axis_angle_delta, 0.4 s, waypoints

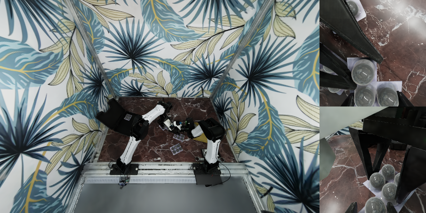R 299 -43 73, 6 98 -17, 100 -7 -1, 34. L 322 -1 79, -21 -14 -97, -63 78 2, 50. Camera -103 63 900, 62 -2 -78, -1 -100 2

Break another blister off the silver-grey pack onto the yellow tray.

right position: 0.6 0.4 0.1; rotation: -0.01 0.18 -0.98 1.1; gripper: 3.4
left position: 0.0 -0.1 0.0; rotation: -0.83 0.10 -0.54 0.2; gripper: 4.7
